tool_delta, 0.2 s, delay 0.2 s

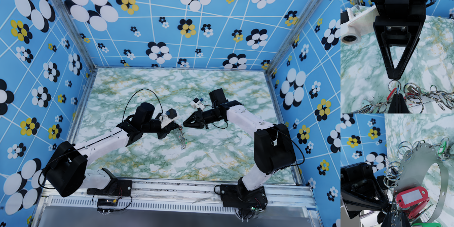R 68 766 382, -91 39 -14, 40 92 -1, 11. L 21 757 367, 86 46 21, 24 -2 -97, 1. Camera 918, -1 87 50, 100 1 0

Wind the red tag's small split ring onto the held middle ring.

R497502505500499501499 L500500500500500500499
